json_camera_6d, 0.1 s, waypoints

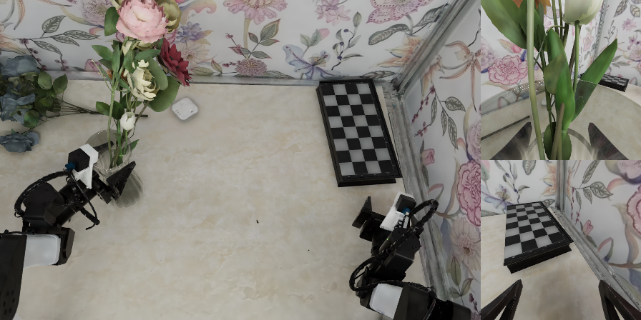R 349 115 992, 30 -63 71, 94 33 -11, 95. L -262 -7 911, 65 -67 36, 76 60 -25, 69. Camera 989, 8 -45 -89
{"right": {"position": [0.349, 0.115, 0.992], "rotation": [0.168, -0.699, -0.696, 0.938, 0.331, -0.106], "gripper": 0.095}, "left": {"position": [-0.262, -0.007, 0.911], "rotation": [0.047, -0.433, -0.900, 0.758, 0.602, -0.250], "gripper": 0.069}}

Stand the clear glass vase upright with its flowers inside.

{"right": {"position": [0.349, 0.115, 0.992], "rotation": [0.166, -0.699, -0.696, 0.939, 0.329, -0.106], "gripper": 0.095}, "left": {"position": [-0.262, -0.010, 0.905], "rotation": [0.047, -0.428, -0.903, 0.762, 0.600, -0.245], "gripper": 0.033}}
